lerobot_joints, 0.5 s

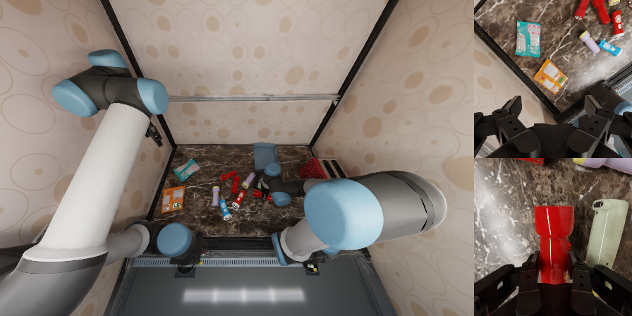R joints -170 -90 149 -148 -90 -60, 274 -122 33, -1 -1 -100, 94 -35 0, 34. L joints -188 -113 93 -70 -90 33, 319 396 468, 0 0 -100, -65 -76 0, 85. Camera -127 56 884, 64 -1 -77, -1 -100 0
{"right_j1.pos": -170.3, "right_j2.pos": -90.4, "right_j3.pos": 148.9, "right_j4.pos": -148.1, "right_j5.pos": -90.1, "right_j6.pos": -60.0, "right_grip.pos": 40, "left_j1.pos": -187.6, "left_j2.pos": -112.6, "left_j3.pos": 92.6, "left_j4.pos": -69.8, "left_j5.pos": -89.9, "left_j6.pos": 32.8, "left_grip.pos": 100}

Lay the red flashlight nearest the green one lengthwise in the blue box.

{"right_j1.pos": -170.3, "right_j2.pos": -92.4, "right_j3.pos": 148.1, "right_j4.pos": -145.6, "right_j5.pos": -90.1, "right_j6.pos": -60.1, "right_grip.pos": 0, "left_j1.pos": -187.6, "left_j2.pos": -112.6, "left_j3.pos": 92.6, "left_j4.pos": -69.8, "left_j5.pos": -89.9, "left_j6.pos": 32.8, "left_grip.pos": 100}
